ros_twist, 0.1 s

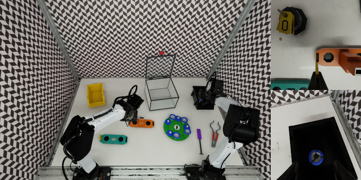R 476 -419 109, 68 -16 -72, -23 -97 0, 59. L 299 109 103, 34 2 -94, -5 -100 -4, 4. Camera -117 62 886, 63 1 -77, 0 -100 -1

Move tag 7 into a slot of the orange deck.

right_twist: {linear: {x: 0.000, y: 0.000, z: 0.000}, angular: {x: 0.00, y: 0.00, z: 0.00}}
right_gripper: {position: 0.060}
left_twist: {linear: {x: 0.003, y: -0.001, z: -0.031}, angular: {x: 0.00, y: 0.01, z: -0.02}}
left_gripper: {position: 0.000}
